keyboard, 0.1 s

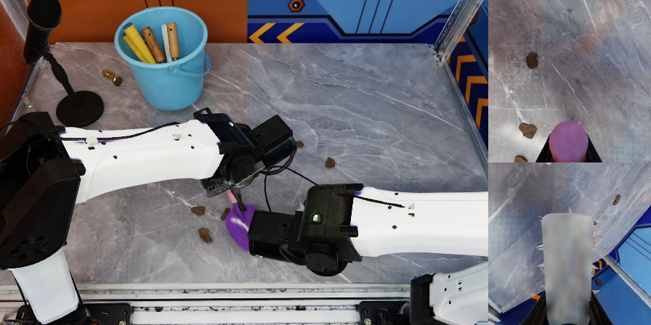R 161 587 276, 31 72 62, -26 -56 78, 32. L -44 622 386, -18 84 51, 90 -7 43, 23. Camera 720, 0 84 55, 100 0 0

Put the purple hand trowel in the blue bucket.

R> d7 f1 s3 k4 e1 j4 x32 L> x23
